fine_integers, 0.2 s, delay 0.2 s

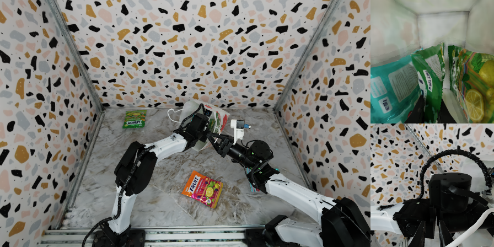R 303 -53 312, 57 81 10, 67 -39 -64, 19. L 470 -50 151, 73 -35 -58, -51 -85 -13, 14. Camera -126 62 895, 64 -2 -76, -1 -100 2
30316,-5306,31172,-15727,-2063,-11943,1866,46952,-4996,15058,25597,-7942,13653,1447

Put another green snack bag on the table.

30503,-5381,30785,-15837,-1596,-11650,1634,44150,-2931,17881,25505,-7975,13526,1208
